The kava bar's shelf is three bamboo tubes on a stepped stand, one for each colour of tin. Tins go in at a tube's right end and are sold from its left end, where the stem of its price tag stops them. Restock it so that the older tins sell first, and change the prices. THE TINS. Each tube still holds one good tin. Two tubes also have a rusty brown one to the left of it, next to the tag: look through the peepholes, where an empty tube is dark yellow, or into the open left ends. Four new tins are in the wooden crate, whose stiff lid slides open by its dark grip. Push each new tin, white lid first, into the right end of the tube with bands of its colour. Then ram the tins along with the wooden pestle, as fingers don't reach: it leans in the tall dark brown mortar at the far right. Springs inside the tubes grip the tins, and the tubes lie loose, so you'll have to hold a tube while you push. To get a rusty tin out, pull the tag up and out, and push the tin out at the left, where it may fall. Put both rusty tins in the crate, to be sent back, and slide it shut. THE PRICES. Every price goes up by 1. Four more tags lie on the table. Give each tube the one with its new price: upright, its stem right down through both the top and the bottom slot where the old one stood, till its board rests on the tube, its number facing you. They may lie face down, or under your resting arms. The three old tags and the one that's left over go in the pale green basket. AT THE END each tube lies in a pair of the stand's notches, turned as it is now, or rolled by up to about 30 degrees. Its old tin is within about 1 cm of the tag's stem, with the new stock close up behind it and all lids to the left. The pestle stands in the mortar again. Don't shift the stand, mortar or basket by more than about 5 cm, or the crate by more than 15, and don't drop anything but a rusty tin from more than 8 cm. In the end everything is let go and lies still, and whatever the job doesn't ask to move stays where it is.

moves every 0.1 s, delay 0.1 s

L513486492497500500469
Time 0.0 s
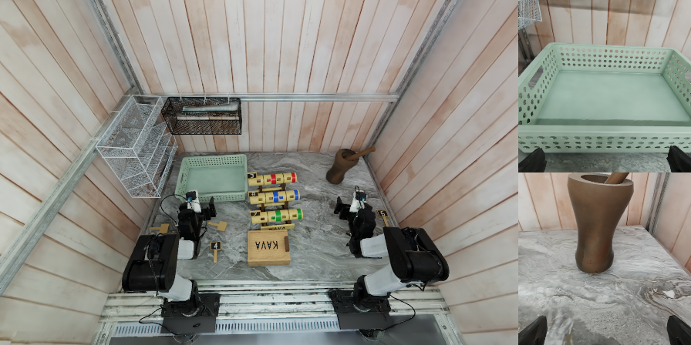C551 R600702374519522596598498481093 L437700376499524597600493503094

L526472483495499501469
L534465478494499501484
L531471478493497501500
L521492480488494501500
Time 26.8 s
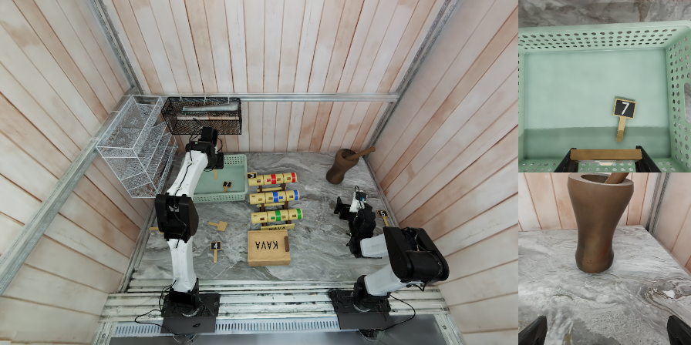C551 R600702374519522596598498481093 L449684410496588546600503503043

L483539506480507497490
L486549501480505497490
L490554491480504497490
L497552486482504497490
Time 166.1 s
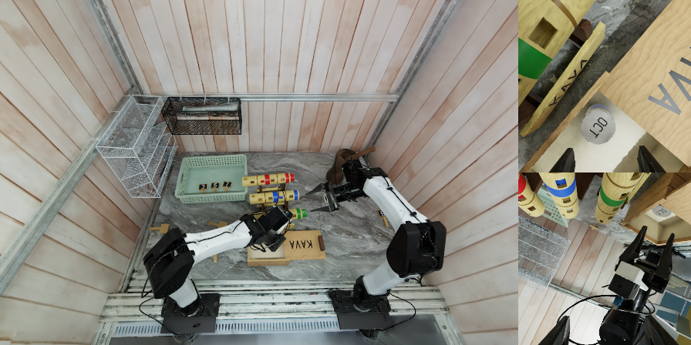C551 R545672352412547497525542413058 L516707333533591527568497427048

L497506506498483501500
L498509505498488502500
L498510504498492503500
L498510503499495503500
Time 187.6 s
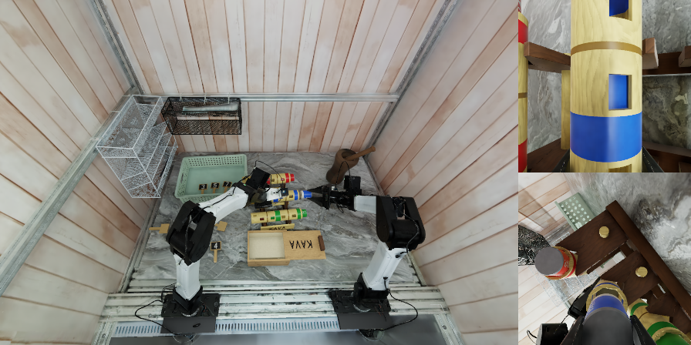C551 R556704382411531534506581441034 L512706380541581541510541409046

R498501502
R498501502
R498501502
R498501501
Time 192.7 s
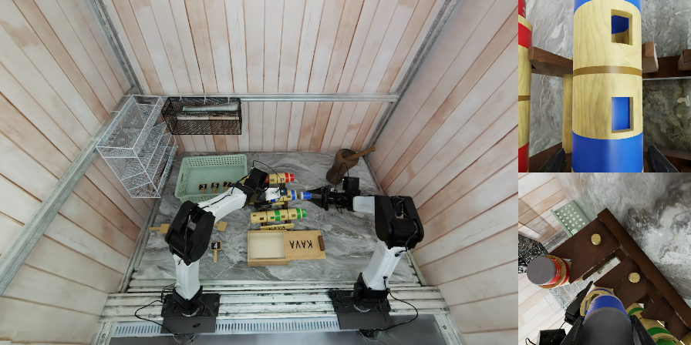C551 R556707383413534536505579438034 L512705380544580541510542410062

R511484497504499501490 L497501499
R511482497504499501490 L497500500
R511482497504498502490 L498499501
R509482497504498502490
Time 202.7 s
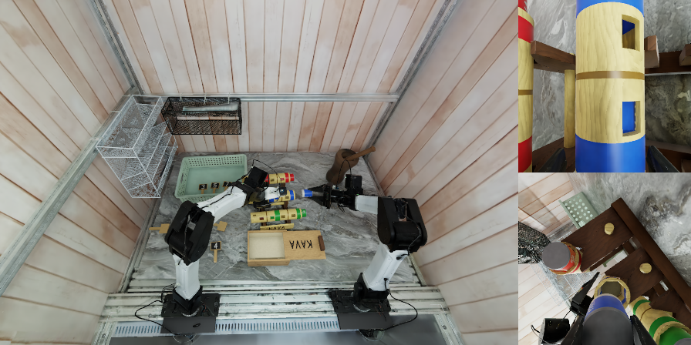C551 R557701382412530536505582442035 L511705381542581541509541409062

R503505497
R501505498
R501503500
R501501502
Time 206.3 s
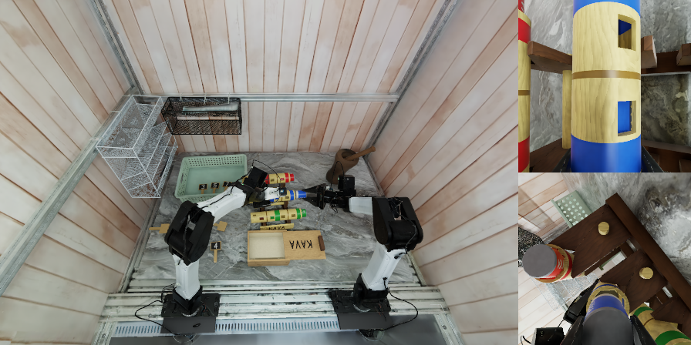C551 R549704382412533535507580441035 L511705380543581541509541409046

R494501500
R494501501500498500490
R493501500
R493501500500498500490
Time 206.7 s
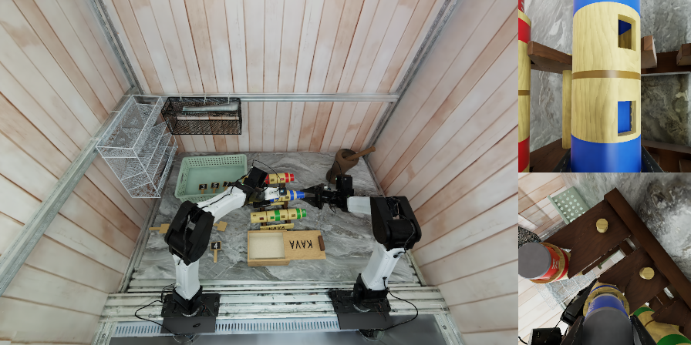C551 R547704382411533533508580441035 L511705380543581541509541409046

R492501499500497500490
R495500500
R497500500
hold
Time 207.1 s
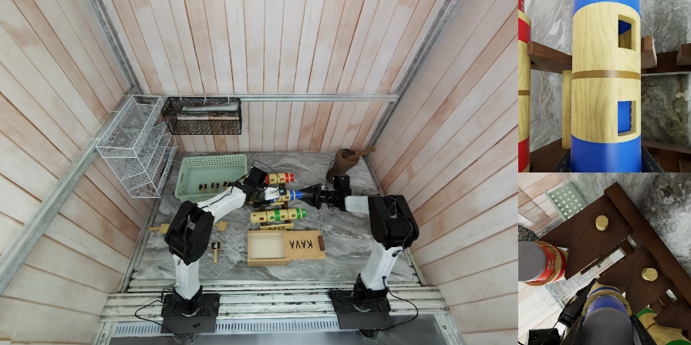C551 R545704382411532531509581441035 L511705380543581541509541409046

hold
R497500499
R494500499501498499490
R491500499
R490501499501497500490
R491500500501497500490
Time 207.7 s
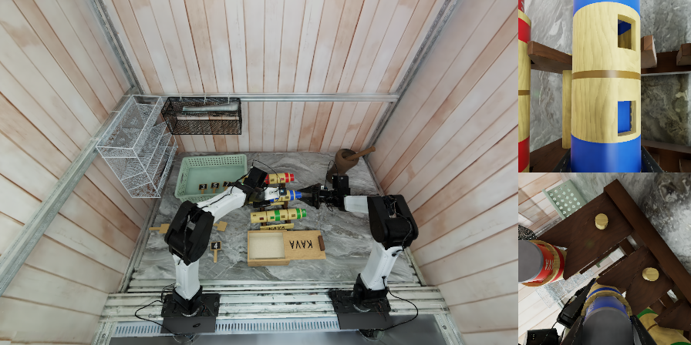C551 R544704382410533530509580441035 L511705380543581541509541409046

R491500500
R493500499
R494500500
R496500500
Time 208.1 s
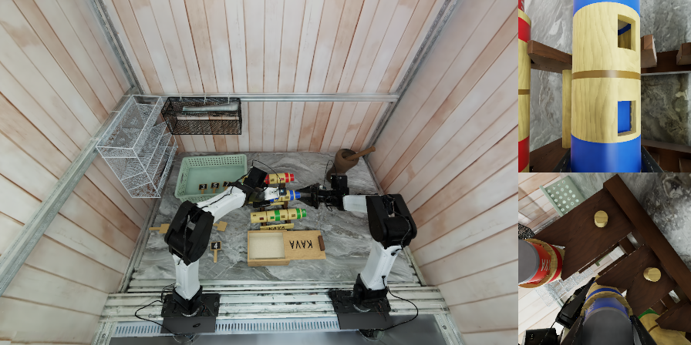C551 R543704382410532529510580441035 L511705380543581540509541409046

R496500500
R497500500
hold
hold
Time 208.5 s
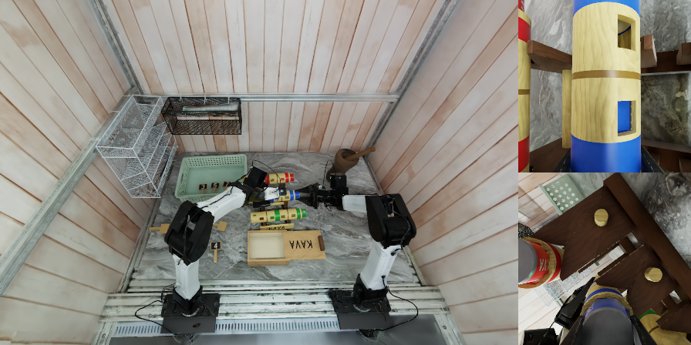C551 R542704382410532528511581442035 L511705380543581540509541409046

hold
R500500500501500499516
R500500500500500499516
R500500500500500499512
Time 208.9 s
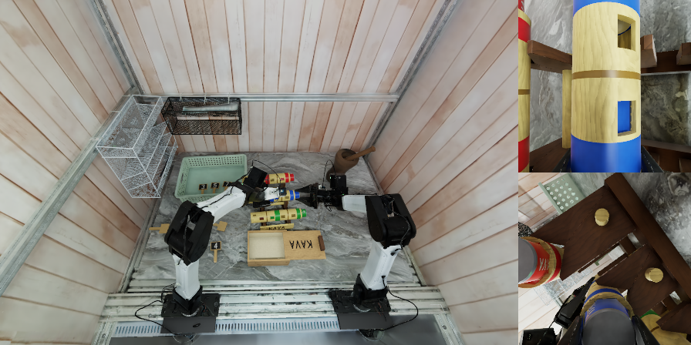C551 R541704382409532528511581443043 L511705380543581540509541409046

R504502500
R505503500
R505503499
R519503501
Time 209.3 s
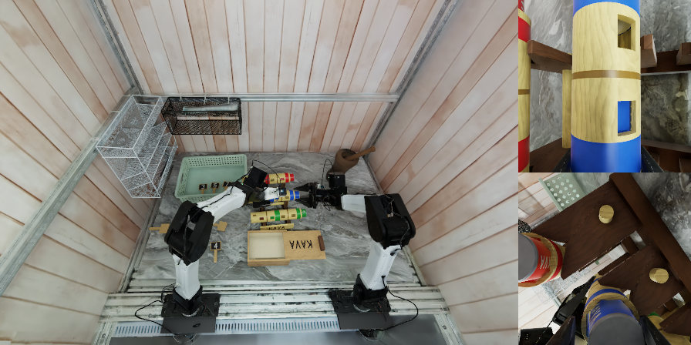C551 R541704382409532527512582444049 L511705380543581540509541409046

R533502503
R543495505501503497500
R544489504503503494500
R528490497503501495500
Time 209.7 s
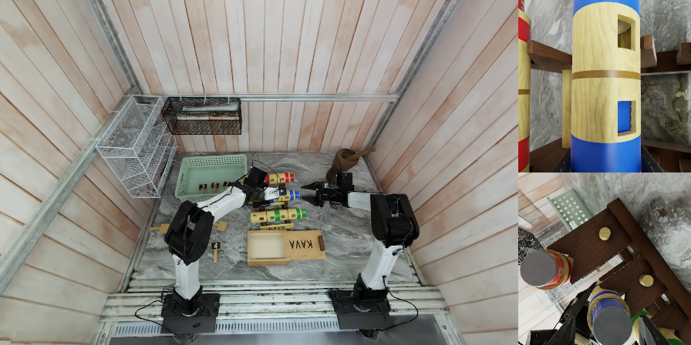C551 R551704385412535532512581443049 L511705380543581540509541409046

R526481497506502491500
R528473499509504487500
R535466504512507482500
R542464508513509480500
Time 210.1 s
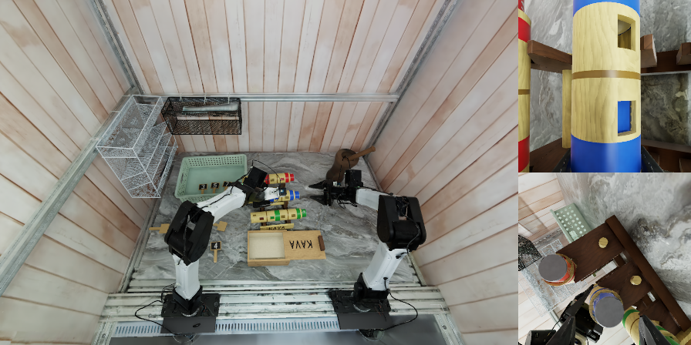C551 R561700386418543538519583447049 L511705380543581540509541409046

R543468507512510479500
R542473505511510479500
R542475504510511479500
R542473505511511478500
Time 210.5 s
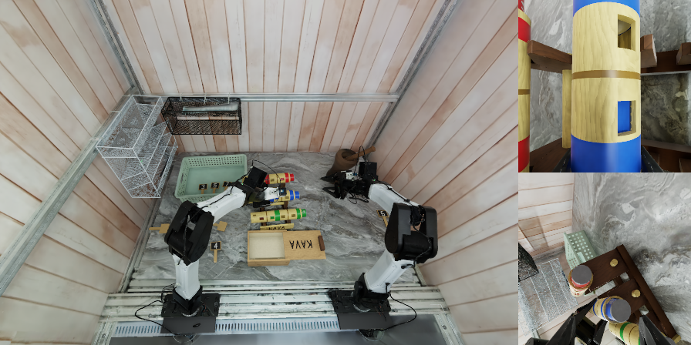C551 R573692389431552550530584454049 L511705380543581540509541409046

R543470507512511478500
R544467508512511478500
R545467508513511478500
R545467507513512478500
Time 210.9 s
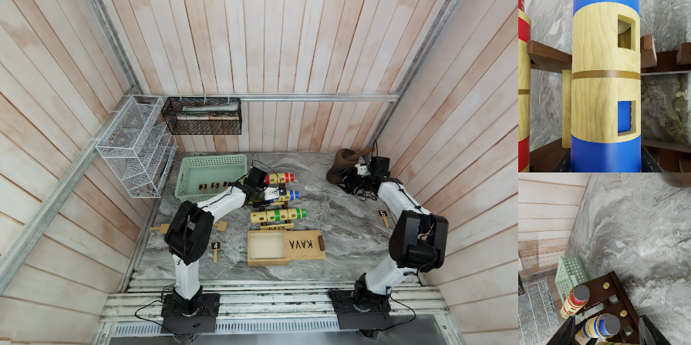C551 R587684392451560563545580459049 L511705380543581540509541409046

R545466507513512478500
R545464508513512477500
R546461509514512477500
R546460508515512477500
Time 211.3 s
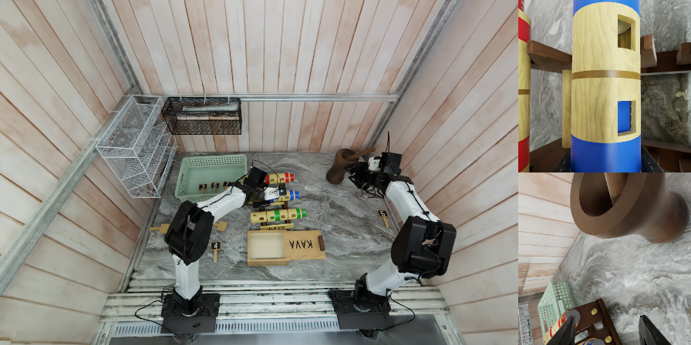C551 R598679394468562572555574461049 L511705380543581540509541409046

R546459508515512477500
R547456510517512477500
R548452512518512476500
R548449512519512476500
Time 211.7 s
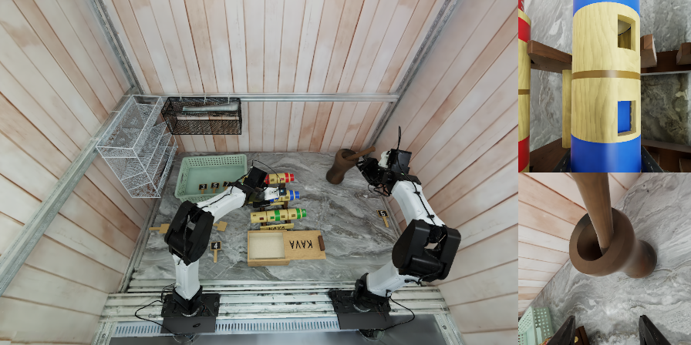C551 R610673396488560579566564461049 L511705380543581540509541409046

R535455509516509482500
R522461506514505488500
R511467503511503492500
R507471502510502495500
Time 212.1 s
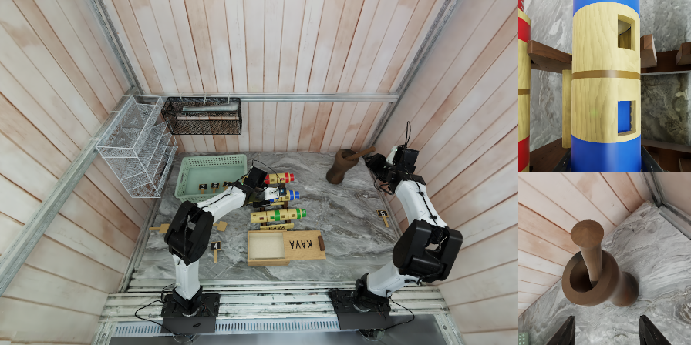C551 R619669398502555583573556461049 L511705380543581540508541409046

R506472501509502496500
R505472501509502497500
R504475500508502497500
R504482501506501498500
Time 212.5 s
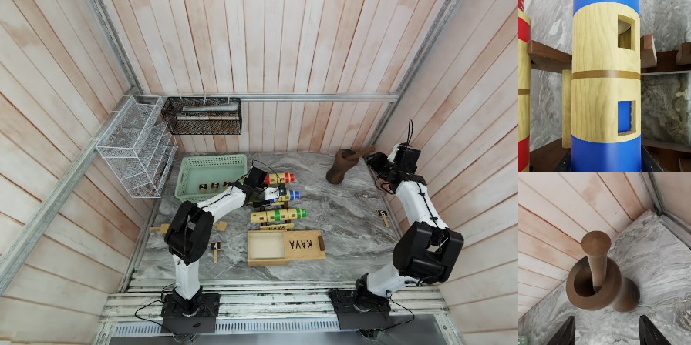C551 R619665398504552586574556463049 L511705380543581540508541409046

R503491501
R502499501
R500503500
R499504500
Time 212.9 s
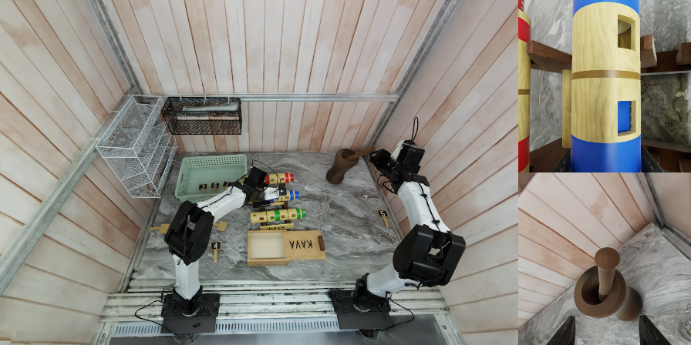C551 R621661398506547588575557465049 L511705380543581540508541409046

R499504500
R499504500
R499504500
R499504500
R499504500
R499504500
R499504500
R498511513498500501506
R497518526498499502506
R499521534
R497521535
R497511524
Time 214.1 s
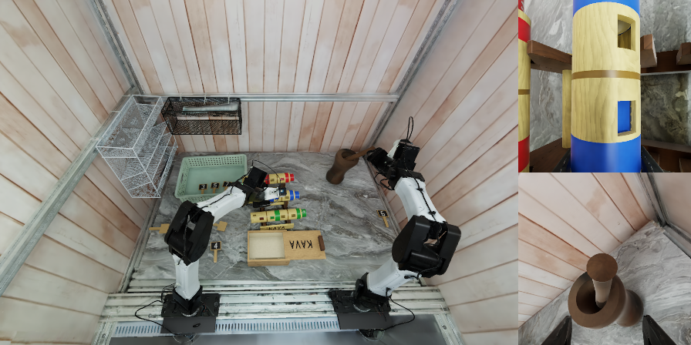C551 R621668406504551586574556463055 L511705380543581540508541409046

R498504521
R498501520503501500500
R498503522
R497506517
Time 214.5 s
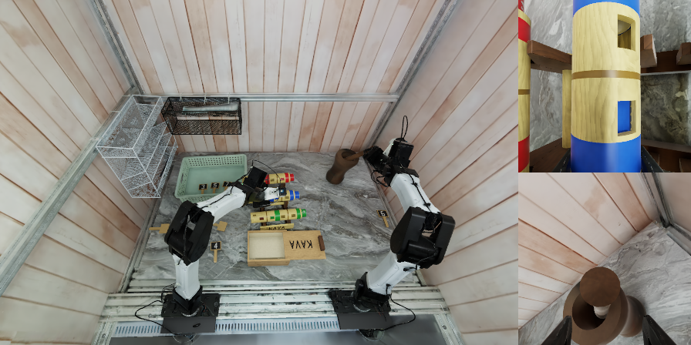C551 R621669410505549587574557464055 L511705380543581540508541409046

R497506514
R498505513
R498503514
R497505515
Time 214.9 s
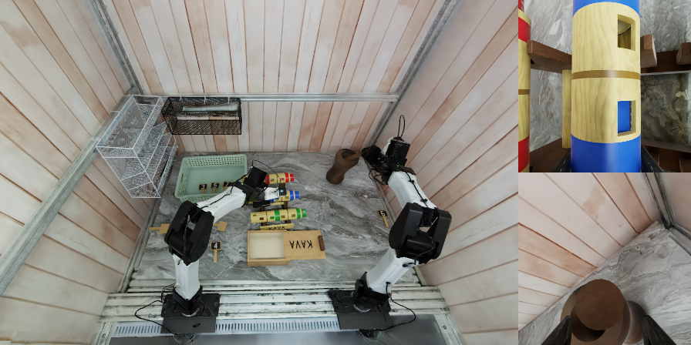C551 R622670414505549587574557464055 L511705380543581540508541409046

R497506514
R496506514
R497505511
R496503509
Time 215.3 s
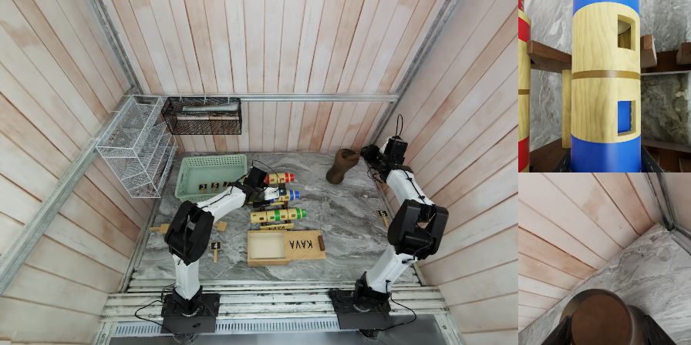C551 R622672416505549587574557464055 L511705380543581540508541409046

R497502507
R496502506
R496502506
R496503506
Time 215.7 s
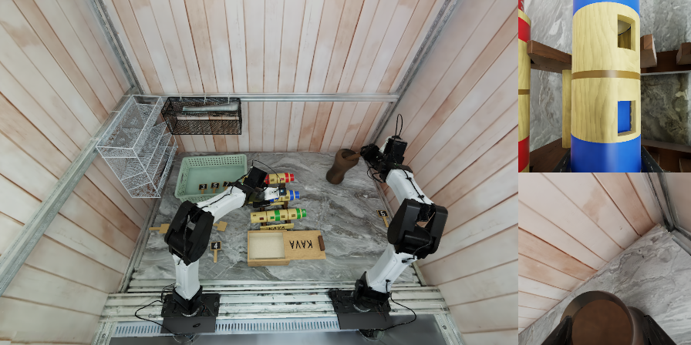C551 R622671417505549587574557464055 L511705380543581540508541409046

R497503505
R499502503
hold
hold
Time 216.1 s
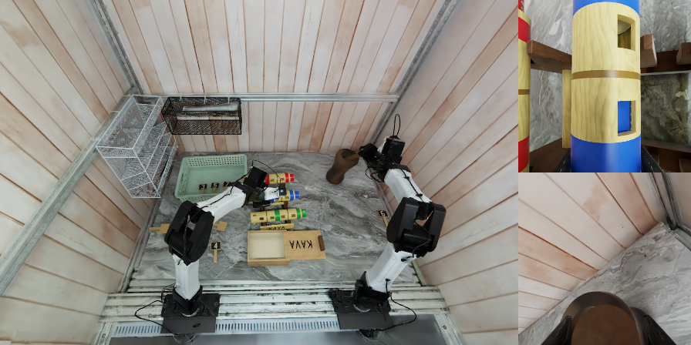C551 R621673418505549587574557464055 L511705380543581540508541409046

hold
hold
hold
hold
R500500499500500500460
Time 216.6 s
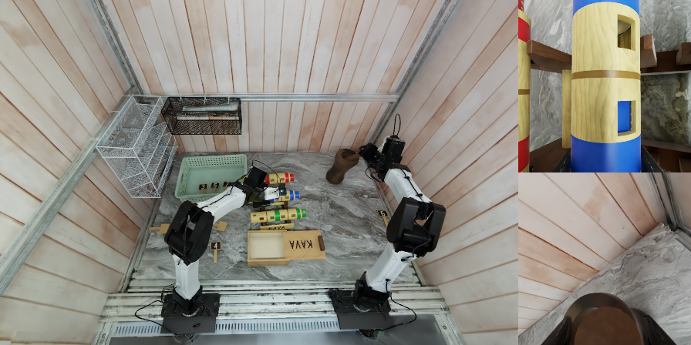C551 R621672418505549587574557464055 L511705380543581540508541409046

R500500499500500500460
R500500499500499500474
R500501499500499500489
R500501499500500500489
